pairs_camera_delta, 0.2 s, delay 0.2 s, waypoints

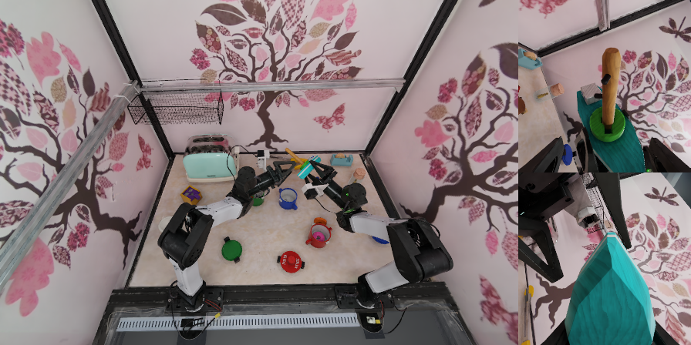R 188 -15 787, -69 -68 25, 36 -62 -70, 58. L 115 -15 785, 89 -42 19, 5 -32 -95, 76. Camera 879, -1 -65 -76

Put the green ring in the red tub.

R: position x=+0 y=+1 z=+0 rotation rx=+0.2 ry=-0.1 rz=+0.2 grip=-41 | L: position x=+6 y=+4 z=+2 rotation rx=+0.2 ry=+0.0 rz=+1.2 grip=+1
